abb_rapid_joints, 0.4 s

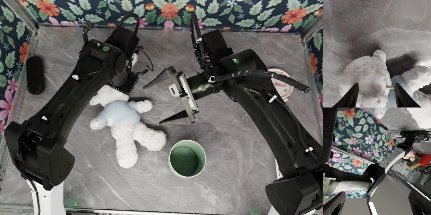R joints 25 119 113 -68 -76 76, 322 22 275, -36 90 -23, -77 -43 -48, 94. L joints -22 129 119 -72 -6 2, 447 148 105, 16 5 -99, -39 -92 -11, 57. Camera 156 0 762, 31 2 -95, 4 -100 -1
T_ROB_R: MoveAbsJ [24.7,119.3,113.0,-68.4,-76.1,75.7], vmax, fine, tool0;
T_ROB_R: g_MoveTo 94.4;
T_ROB_L: MoveAbsJ [-21.8,129.3,119.1,-71.8,-5.7,1.5], vmax, fine, tool0;
T_ROB_L: g_MoveTo 56.7;

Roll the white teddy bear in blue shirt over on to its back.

T_ROB_R: MoveAbsJ [24.2,119.8,113.7,-69.1,-74.9,76.3], vmax, fine, tool0;
T_ROB_R: g_MoveTo 95.5;
T_ROB_L: MoveAbsJ [-22.0,130.4,118.1,-76.2,-6.8,0.9], vmax, fine, tool0;
T_ROB_L: g_MoveTo 66.6;
